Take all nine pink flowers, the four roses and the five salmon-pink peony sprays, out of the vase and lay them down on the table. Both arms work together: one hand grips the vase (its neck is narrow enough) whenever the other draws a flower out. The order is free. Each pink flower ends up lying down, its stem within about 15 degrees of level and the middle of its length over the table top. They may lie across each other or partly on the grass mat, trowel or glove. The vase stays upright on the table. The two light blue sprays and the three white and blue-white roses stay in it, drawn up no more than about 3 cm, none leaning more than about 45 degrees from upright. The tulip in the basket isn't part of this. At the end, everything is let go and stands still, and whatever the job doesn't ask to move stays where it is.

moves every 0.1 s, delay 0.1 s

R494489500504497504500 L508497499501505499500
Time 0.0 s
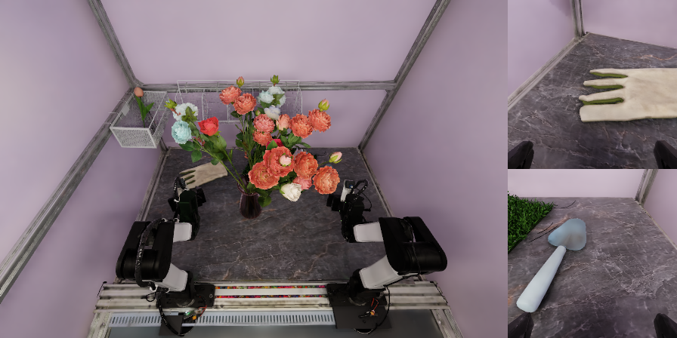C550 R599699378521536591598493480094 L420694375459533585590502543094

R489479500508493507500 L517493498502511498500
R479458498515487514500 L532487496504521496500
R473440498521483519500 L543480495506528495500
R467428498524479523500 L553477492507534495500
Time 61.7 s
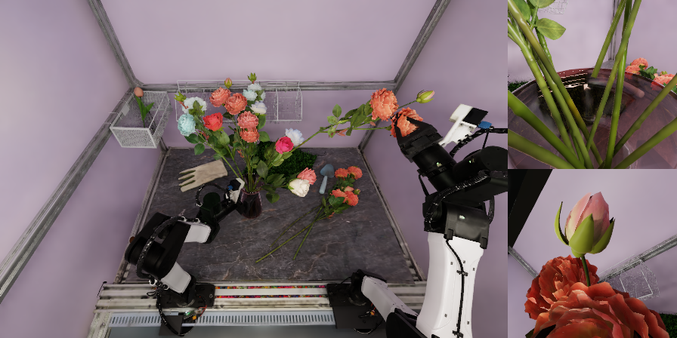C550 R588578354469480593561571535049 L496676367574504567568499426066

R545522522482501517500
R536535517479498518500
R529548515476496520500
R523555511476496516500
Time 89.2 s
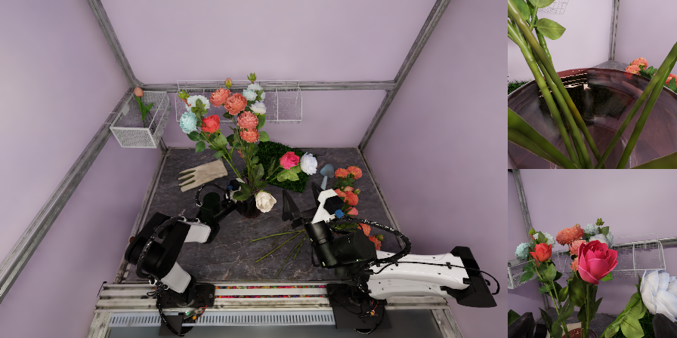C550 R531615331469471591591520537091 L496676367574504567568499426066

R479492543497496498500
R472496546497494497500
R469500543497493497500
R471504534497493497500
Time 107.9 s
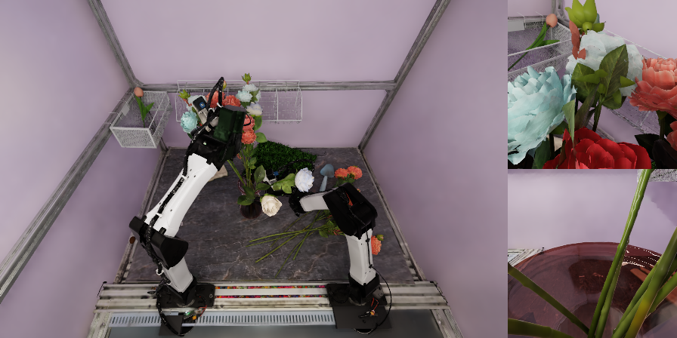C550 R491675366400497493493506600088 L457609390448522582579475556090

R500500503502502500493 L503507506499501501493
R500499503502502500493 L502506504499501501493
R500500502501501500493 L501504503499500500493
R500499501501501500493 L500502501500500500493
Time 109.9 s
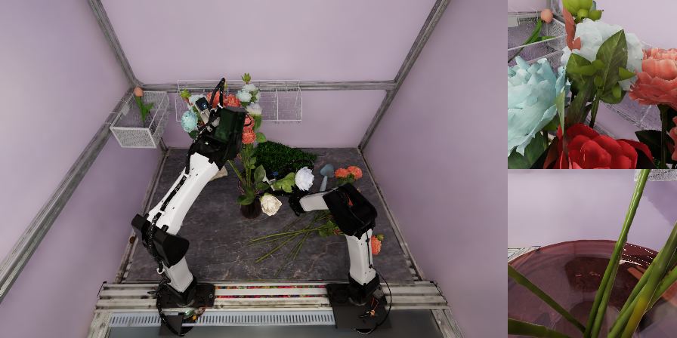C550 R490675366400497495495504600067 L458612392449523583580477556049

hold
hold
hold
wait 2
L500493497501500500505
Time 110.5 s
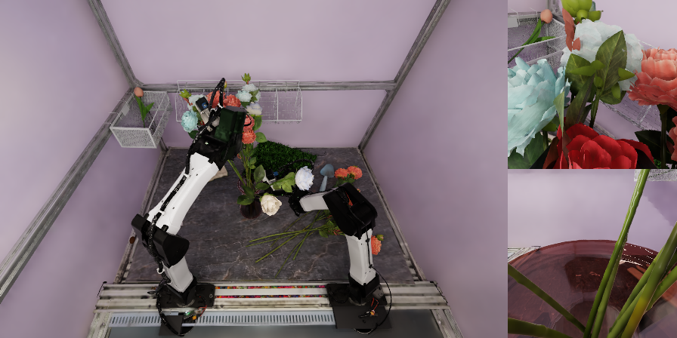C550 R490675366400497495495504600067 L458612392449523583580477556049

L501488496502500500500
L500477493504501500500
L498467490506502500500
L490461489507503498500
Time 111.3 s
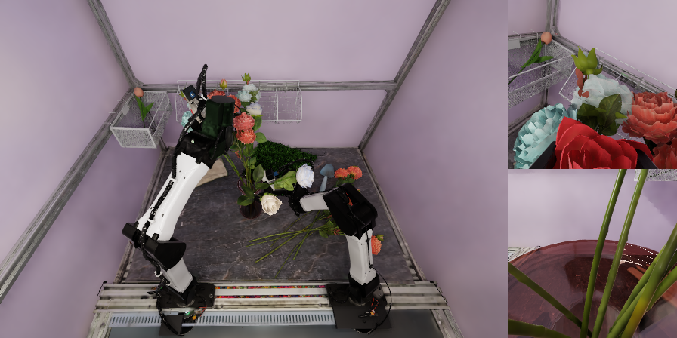C550 R490675366400497495495504600067 L453597388452517586581470551049

L458458484510506489500
L457463483510507488500
L457465483510508487500
L458471483509509486500
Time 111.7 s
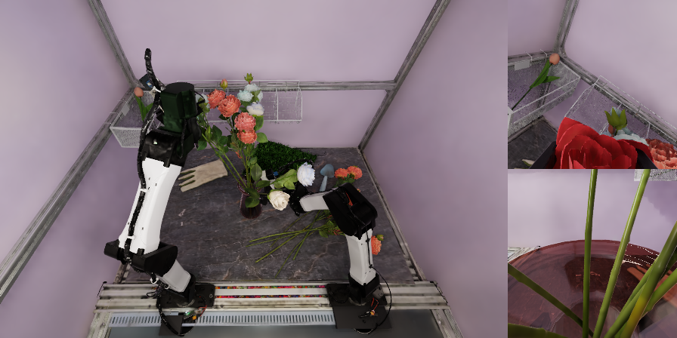C550 R490675366400497495495504600067 L436583383455511588578456545049

L460476483509511486500
L462481482508512485500
L463484481508513484500
L464485479507514483500
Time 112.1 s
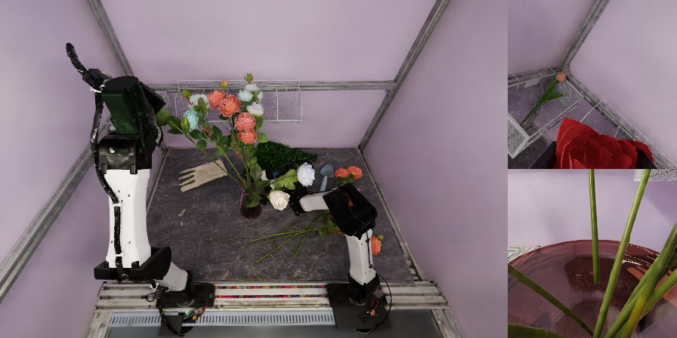C550 R490675366400497495495504600067 L417574375457507590572442538049

L465489479507515481500
L474503482501517482500
L482520489495518484500
L497530499491518486500
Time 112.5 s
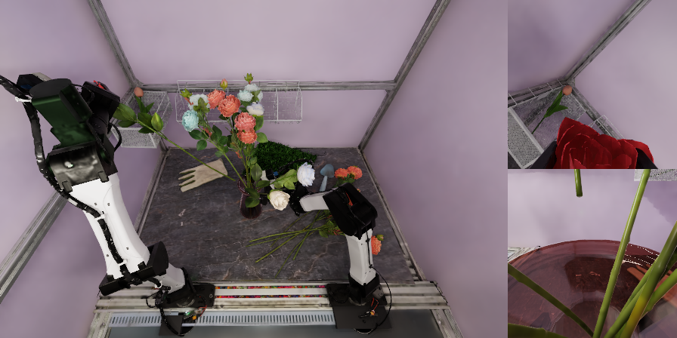C550 R490675366400497495495504600067 L399568364460505592565430532049

L504533505490516488500
L509525509493513491500
L506519509495509493500
L503513509497506495500
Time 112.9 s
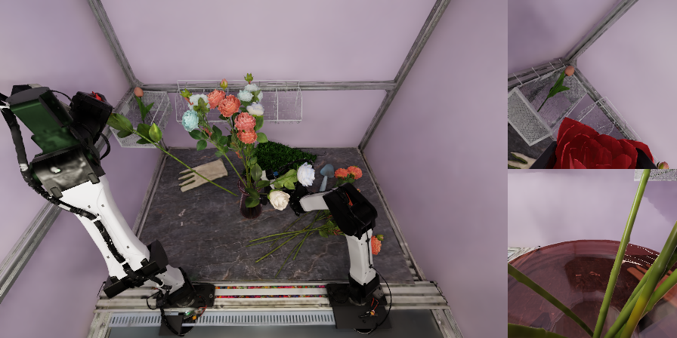C550 R490675366400497495495504600067 L399574362471514595562428529049

L501508507498504496500
L500507506499502497500
L499507506499502497500
L498506506499501497500
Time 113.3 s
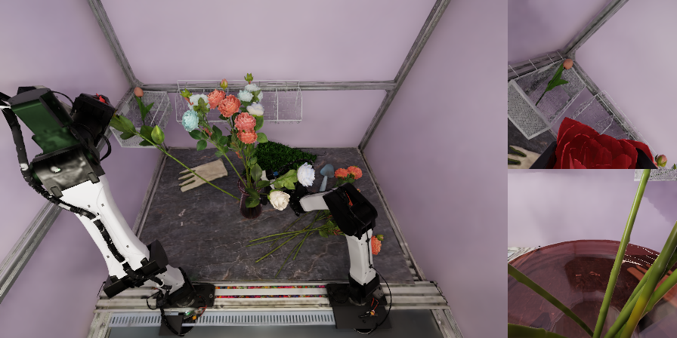C550 R491675366400497495495504600067 L400576363475516595562427529049

L499501504
L499499503
L499498501
L500497500
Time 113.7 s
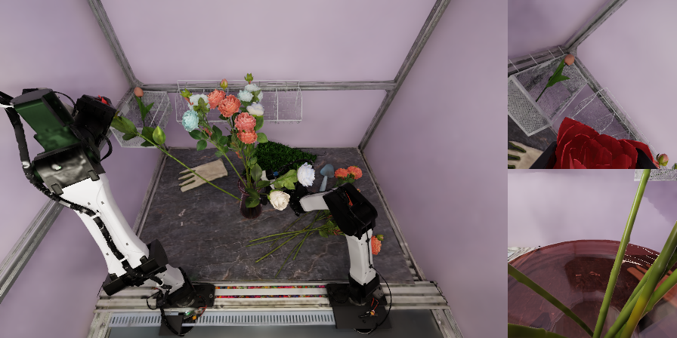C550 R491675366400497495495504600067 L399578364476518595560426529049

L500496499
L500496499
L500498499
hold
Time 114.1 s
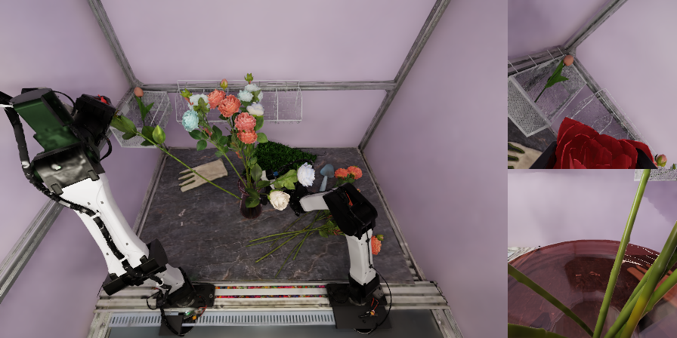C550 R491675366400497495495504600067 L399577364476517596560426529049

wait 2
L500509501497501500500
L500517502495501500500
L501537505489502500500
L503550505485502500500
L507563505482502501500
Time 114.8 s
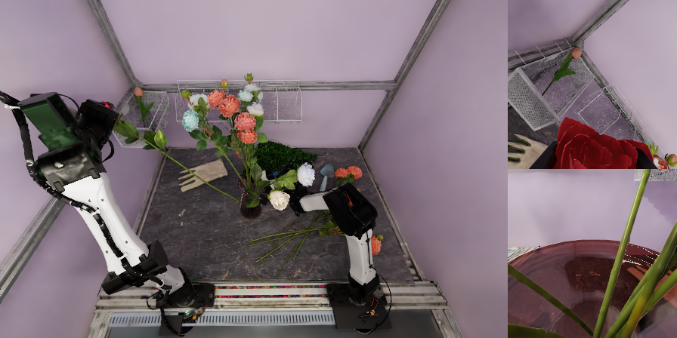C550 R491675366400497495495504600067 L398585366477525594558426534049

L509570505480502501500
L511576506480502500500
L508576507480501501500
L506577507481500501500
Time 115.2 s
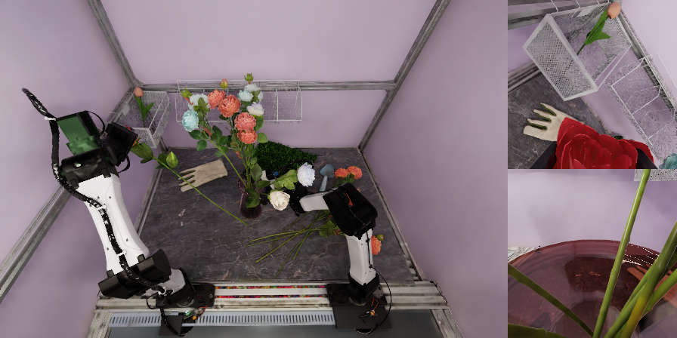C550 R491675366400497495495504600067 L401611369482547586556432548049

L506576506482499501500
L505575505483499501500
L504574504483499500500
L503573504484499500500
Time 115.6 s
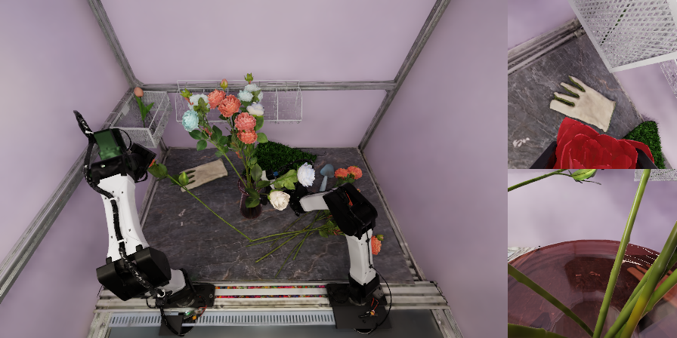C550 R491675366400497495495504600067 L403639371485566574553442562049

L502577505483500499500
L502584506482500498500
L502588505482500498500
L502587503483500498500
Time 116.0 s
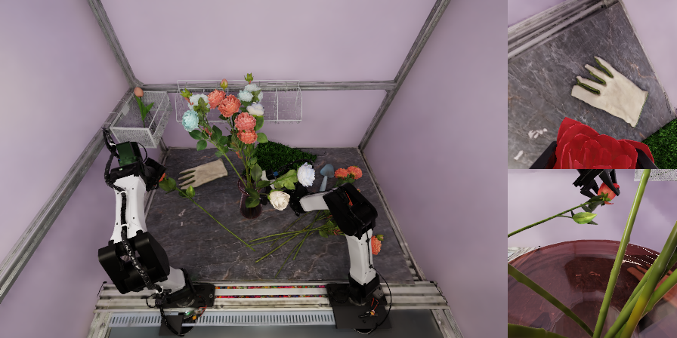C550 R491675366400497495495504600067 L404664372488579561551452572049

L502585502484500498500
L500582502486499499500
L500581502487500500500
L500570501490500502500
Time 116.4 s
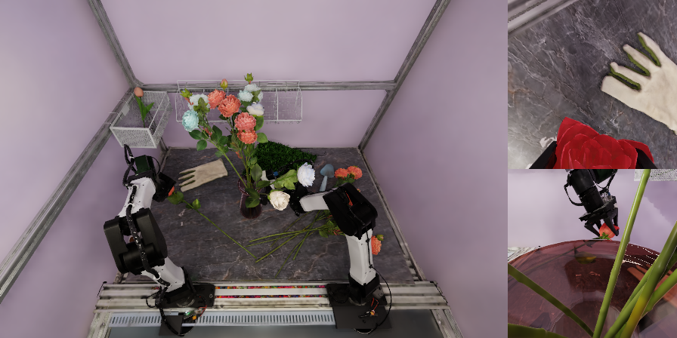C550 R491675366400497495495504600067 L404692373492588546549463579049

L500559501492500503500
L500540500495500504500
L500527500497500504500
L501517498497500503500
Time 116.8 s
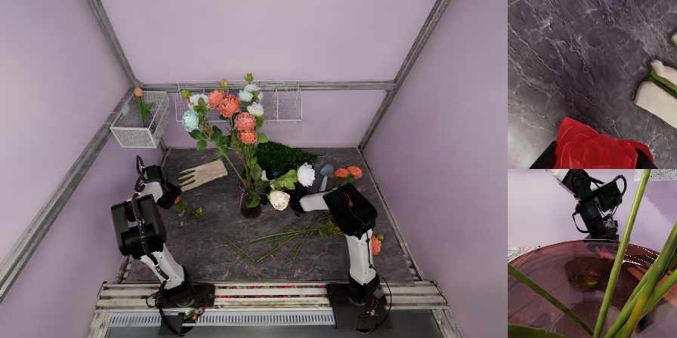C550 R491675366400497495495504600067 L404709374492591540549469581049

L501512496497500502500
L503511493496500501526
L504511492495500501526
L504511491494500501517
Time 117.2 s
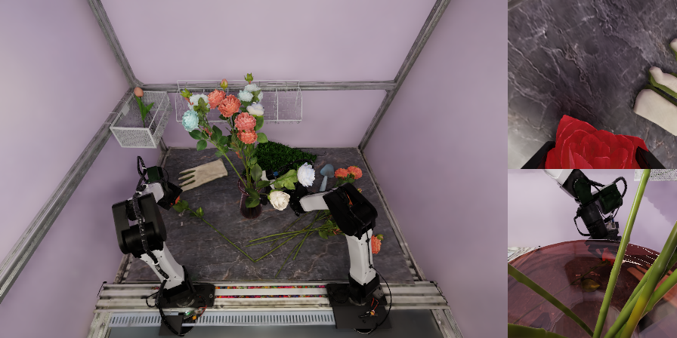C550 R491675366400497495495504600067 L403710375490590542550467580065

L504511490494500501500
L505511489494500500500
L505510490494500500500
L503508492495500500500
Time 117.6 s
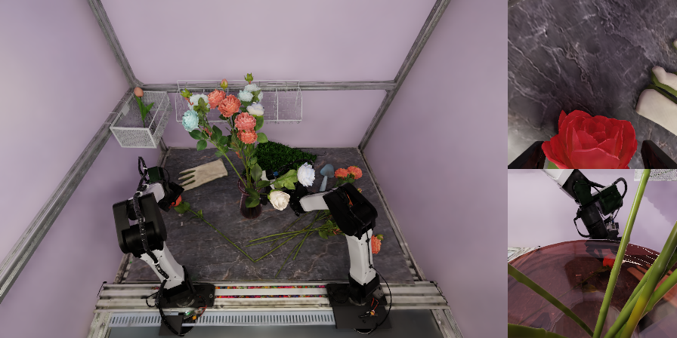C550 R491675366400497495495504600067 L404711375490591541550469581074

L502505494496500500500
L501502496
L500500498
hold
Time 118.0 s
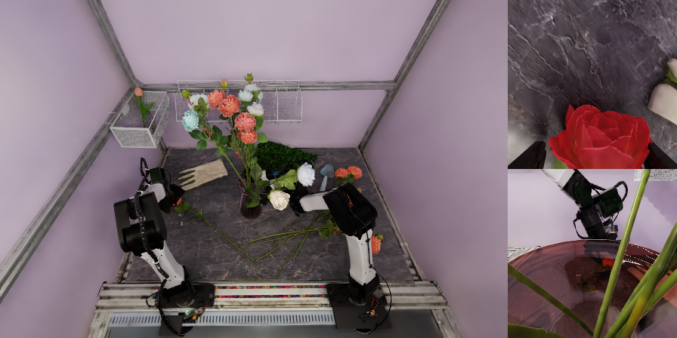C550 R491675366400497495495504600067 L404713373490592537550472582074

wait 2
L500498502
L500498502
L500499501
L500498501
L500498502
L500499501
L500492500
L501486498
L501474495
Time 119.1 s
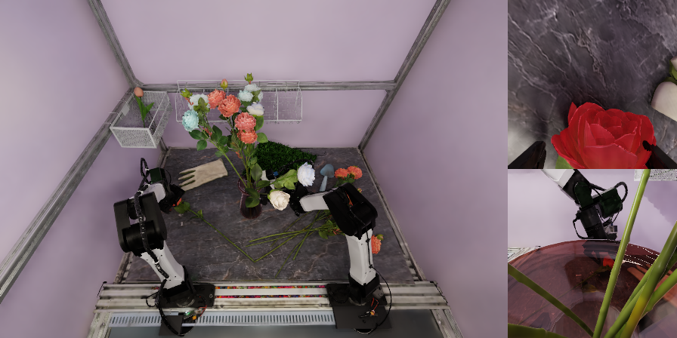C550 R491675366400497495495504600067 L405713372490593536550473582074

L501461493
L501443493504500501500
L501434493505500501500
L515430493507504503500
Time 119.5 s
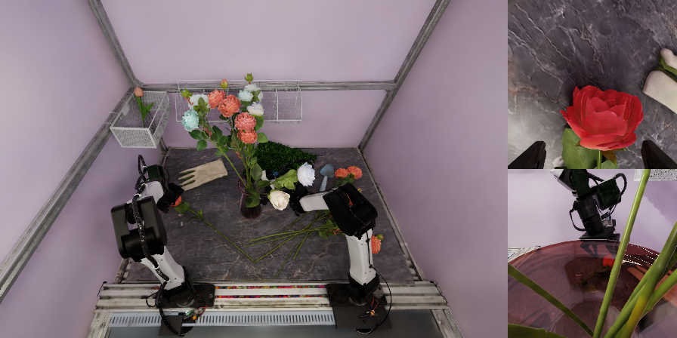C550 R491675366400497495495504600067 L405705370490593536550473582074

L529430493509508504500
L541428491511511506500
L545423492514513507500
L542420493516512508505
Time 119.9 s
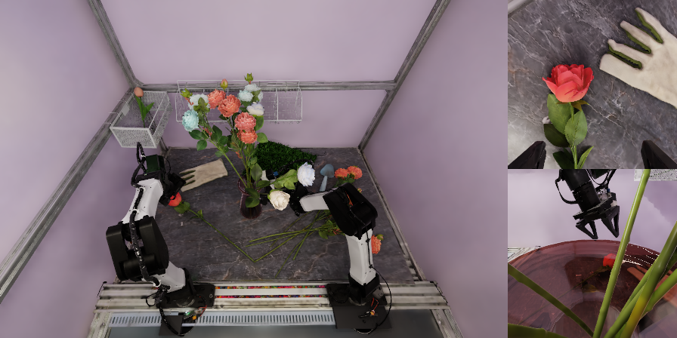C550 R491675366400497495495504600067 L415684369490588546558468575074

L540420493517511509505
L540421493517511509505
L540423492517511509500
L539423492517511509500
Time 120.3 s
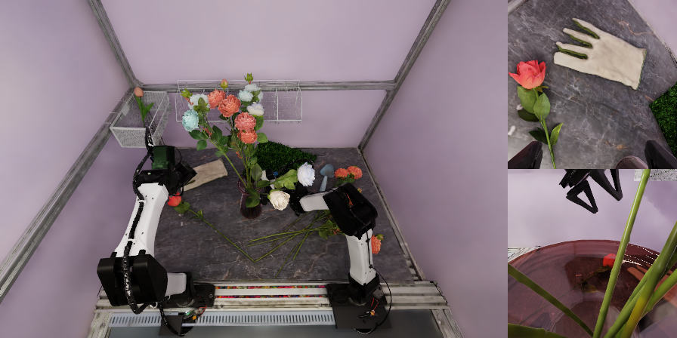C550 R491675366400497495495504600067 L430660368492578562572461558080

L538422493518510509500
L538422496519510509505
L538423499520510509505
L538425505520509509505
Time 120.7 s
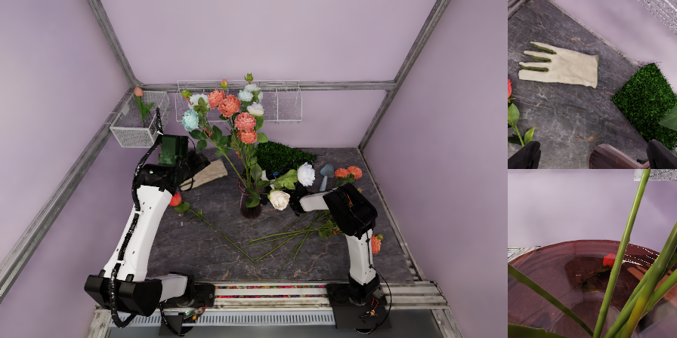C550 R491675366400497495495504600067 L446636368497564577582458538084

L539427513520509510500
L540432521520508511500
L541436525520507512500
L538440524520506511505
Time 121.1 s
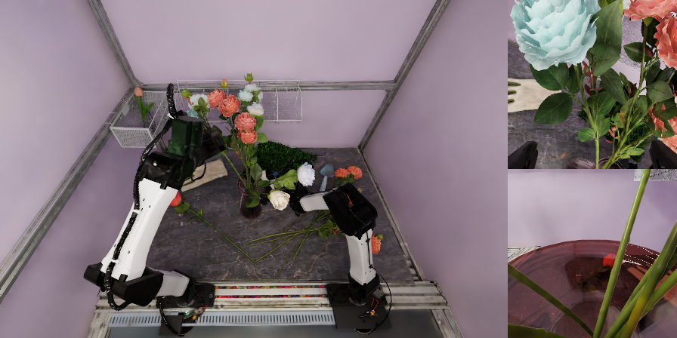C550 R491675366400497495495504600067 L462614372504548588589459518087

L535440523521505510505
L524450518518503507500
L516459513515502505500
L505472508510500503500
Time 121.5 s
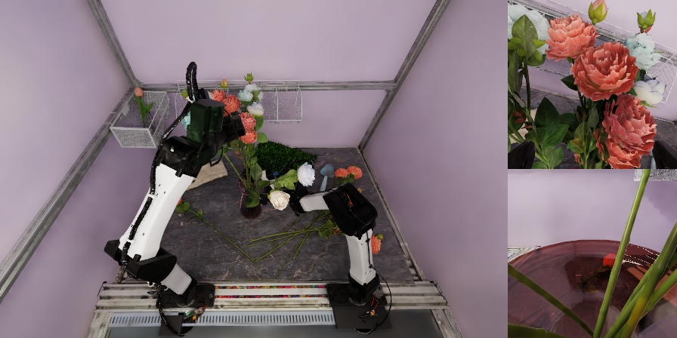C550 R491675366400497495495504600067 L475600379507535593594465505092

L500479504508499502500
L499484502506499501500
L499486501505500500500
L500486501505500499500
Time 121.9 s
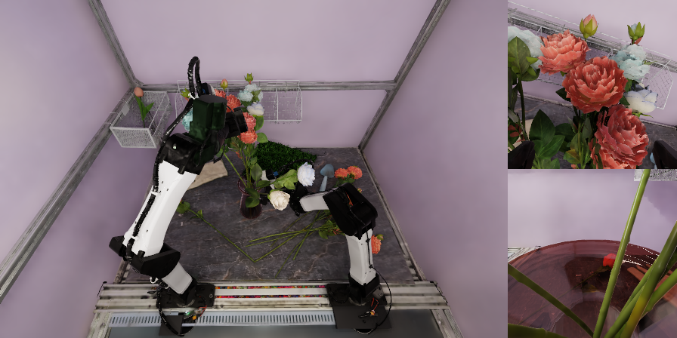C550 R491675366400497495495504600067 L476597380506532595595468505092

L500488501505500499500
L500490501504500500500
L500492501503500500500
L500495500
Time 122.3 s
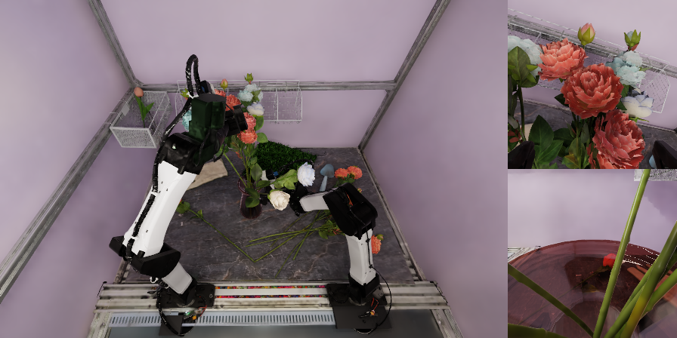C550 R491675366400497495495504600067 L476595380506529596595468504092

L500497500
hold
hold
hold
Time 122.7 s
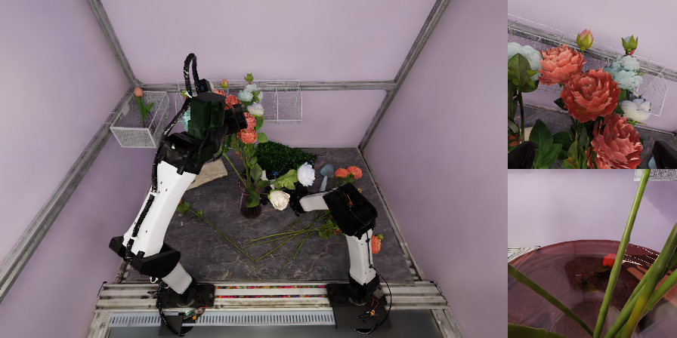C550 R491675366400497495495504600067 L476594380506527596594467503092

hold
L502506509500498501500
L503510517500496501500
L504516533500494502500
L505523545499493503500
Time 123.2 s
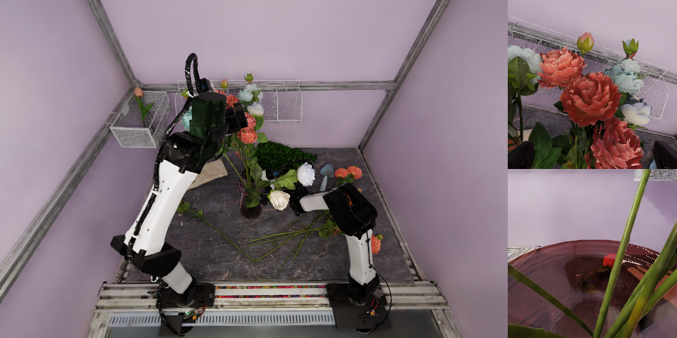C550 R491675366400497495495504600067 L476594383504526596594468505092

L503522550500494502500
L497515549501496501500
L492504539502497499500
L492496529504499498500
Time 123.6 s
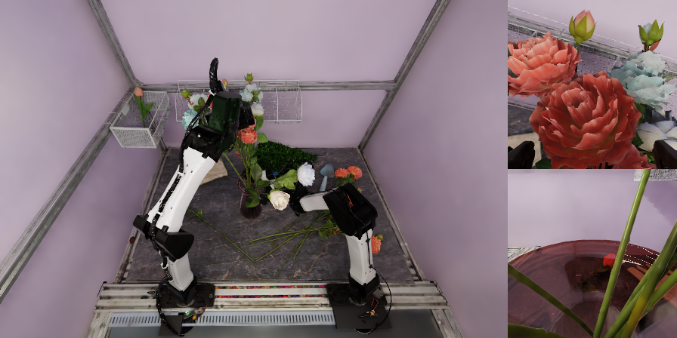C550 R491675366400497495495504600067 L479604398498530595595472511092

L497494518503501498500
L499497512
L499498508
L499501506
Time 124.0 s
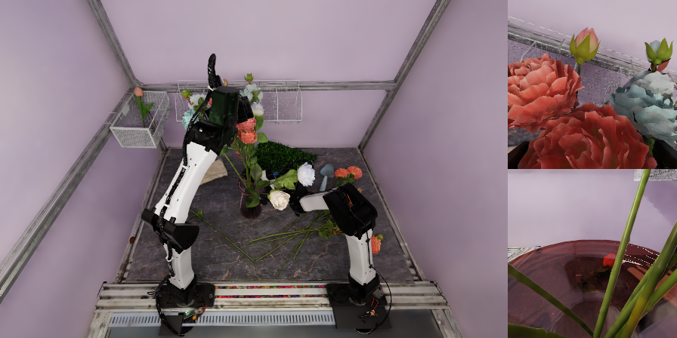C550 R491675366400497495495504600067 L478603404498527596595470510092

L498502504500501500495
L498502504500501500495
L498502504500501500489
L498503503499501500489
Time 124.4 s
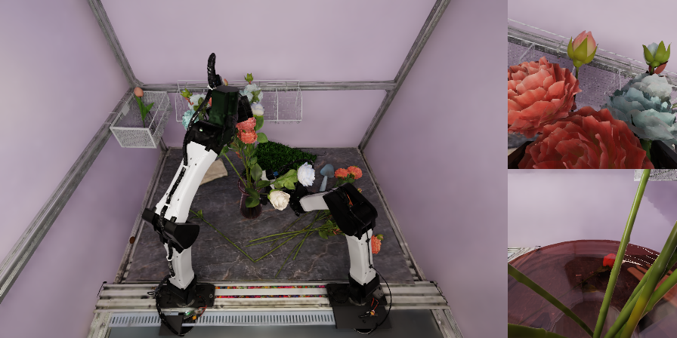C550 R491675366400497495495504600067 L478602404498526597595470510086

L498504503499500500489
L499504502499500500489
L500504501499500500489
L501504501499500500489
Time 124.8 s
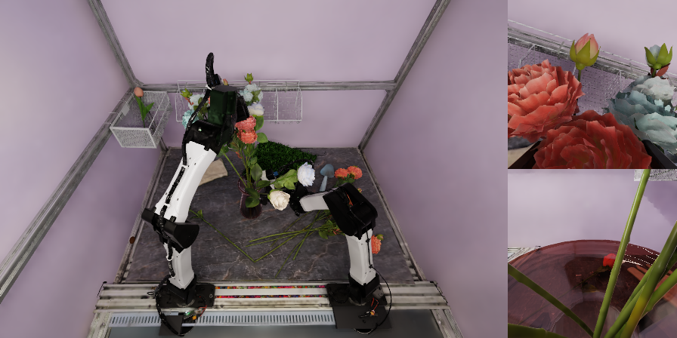C550 R491675366400497495495504600067 L477602405499526597595470509069

L500504501499500500489
L500503501499500500489
L500502501499500500489
L500501500499500500489
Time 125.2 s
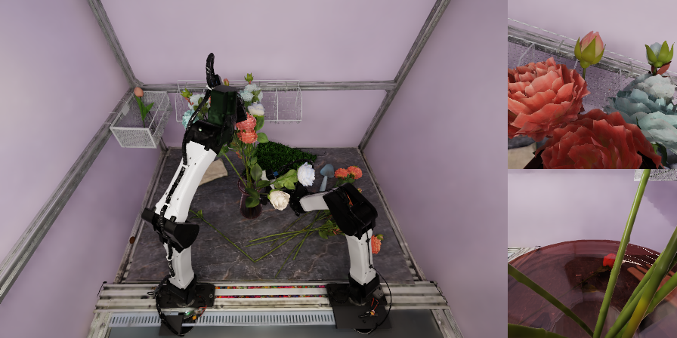C550 R491675366400497495495504600067 L477603405499526596595470509053

L500501500500500500489
L500501500500500500489
L500501500500500500489
L500501500500500500495
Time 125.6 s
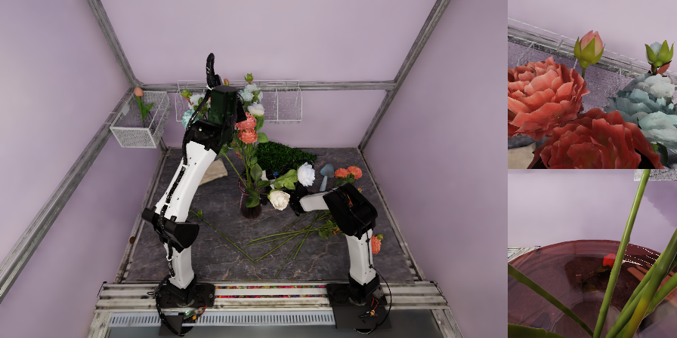C550 R491675366400497495495504600067 L477603405499526596595470509048

L500501500500500500495
L500501500500500500495
L500501500500500500505
L500500499
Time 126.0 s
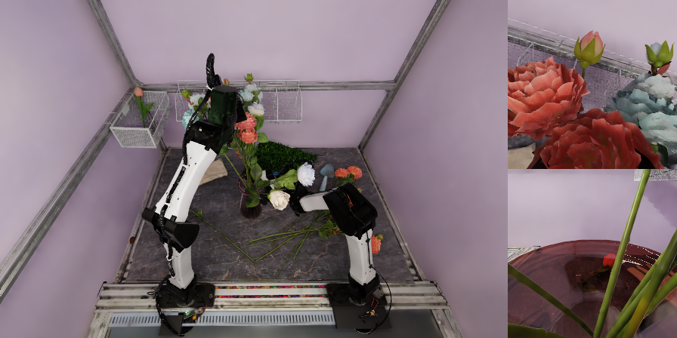C550 R491675366400497495495504600067 L477603405499526597595470509048

hold
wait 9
L500499499500503499500
L501497500500506498500
L501490500501512496500
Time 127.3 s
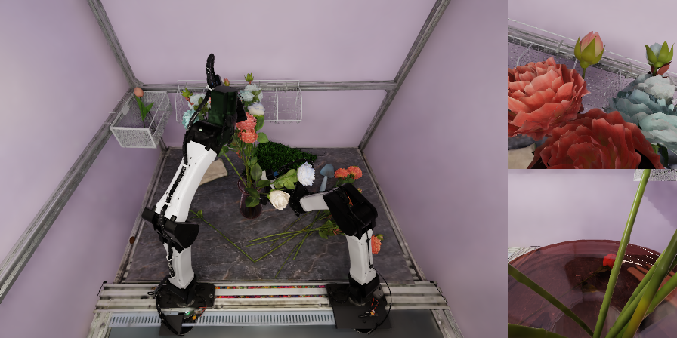C550 R491675366400497495495504600067 L477603406499526597595469509048

L501483499503517494500
L496470493506517493500
L490457487510514492500
L479444481513509491500
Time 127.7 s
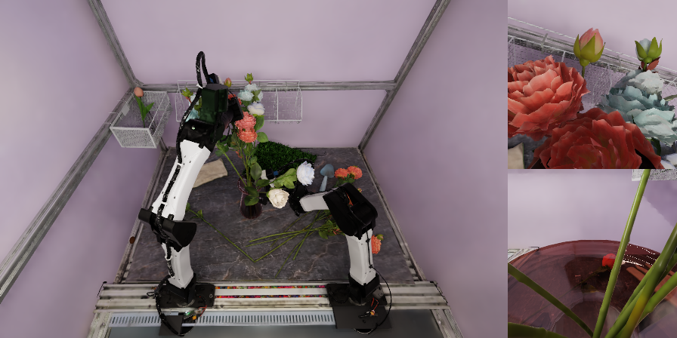C550 R491675367400497496496505600067 L477603407514528595593465497048

L471433477516506489500
L462427473518504488500
L458426470518504487500
L455428469518503486500
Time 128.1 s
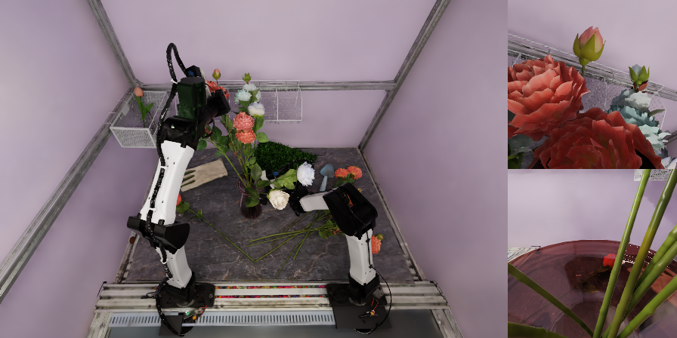C550 R491675366400497495495504600067 L467593403519521596590457491048

L456430468519503486500
L458435467518503486500
L459437466519504487500
L459440466518504487500
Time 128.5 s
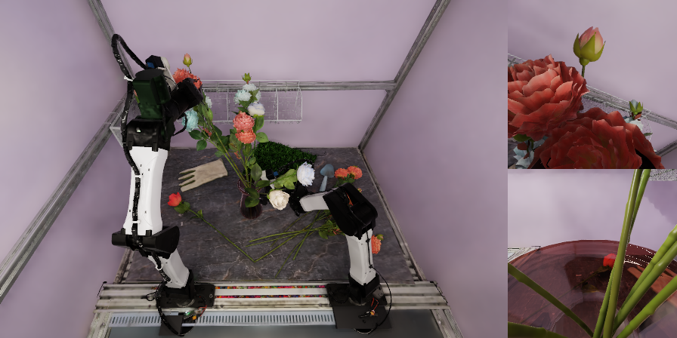C550 R491675366400497495495504600067 L449579396518509598584447489048

L460442465518504487500
L461446463517504488500
L462447461517505488500
L463449457516505489500
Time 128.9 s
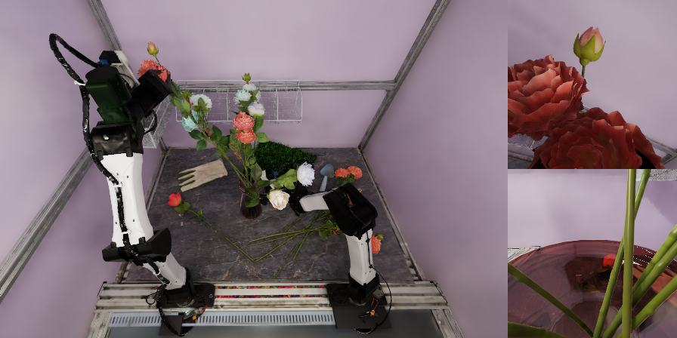C550 R491675366400497495495504600067 L431569389515497599576437486048

L464452455515506490500
L466460454512506491500
L467465454510506492500
L477482456503505495500
